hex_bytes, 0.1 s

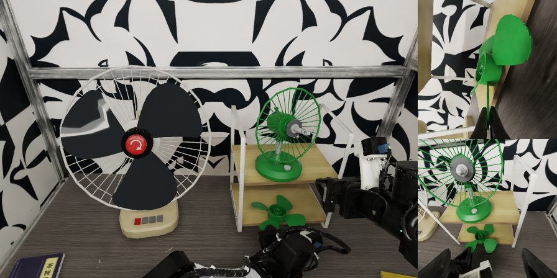R 277 380 444, -17 31 94, 99 8 15, 87. L 172 612 518, 6 25 97, 27 93 -25, 2. Camera 671, 0 52 85, 100 0 0

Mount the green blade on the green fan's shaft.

8008008008008008000888337ED75D7E68447D8FFF
